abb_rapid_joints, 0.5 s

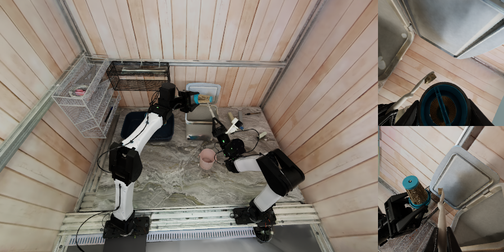R joints 24 96 32 83 7 53, 411 -147 259, 91 27 30, 40 -47 -79, 9. L joints -27 120 115 -9 35 -111, 500 -57 329, 45 -87 -21, 51 6 86, 56. Camera -92 52 865, 61 -8 -79, -9 -100 3
T_ROB_R: MoveAbsJ [24.0,96.2,32.3,82.8,6.7,52.9], vmax, fine, tool0;
T_ROB_R: g_MoveTo 8.9;
T_ROB_L: MoveAbsJ [-27.0,120.0,114.9,-8.7,35.2,-110.6], vmax, fine, tool0;
T_ROB_L: g_MoveTo 56.1;

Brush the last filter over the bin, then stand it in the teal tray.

T_ROB_R: MoveAbsJ [24.0,96.9,31.7,82.8,6.1,52.4], vmax, fine, tool0;
T_ROB_R: g_MoveTo 0.0;
T_ROB_L: MoveAbsJ [-27.0,122.1,114.7,-8.5,35.7,-110.1], vmax, fine, tool0;
T_ROB_L: g_MoveTo 15.4;
